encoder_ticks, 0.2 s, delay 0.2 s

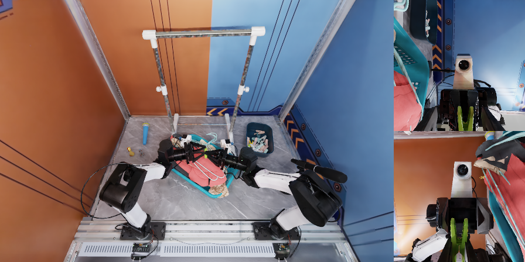R joints 34 88 34 52 -36 91, 287 7 213, 34 94 -4, -4 -2 -100, 14. L joints -22 94 38 55 56 -92, 314 29 205, 21 -98 -1, 5 0 100, 52. Camera -127 57 878, 64 0 -76, 0 -100 0
2433,3044,2435,2635,1637,3085,14,1794,3122,2479,2677,2684,1001,52

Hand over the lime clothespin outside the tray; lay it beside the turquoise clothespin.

2433,3044,2435,2637,1637,3085,0,1772,3128,2495,2679,2644,1000,48
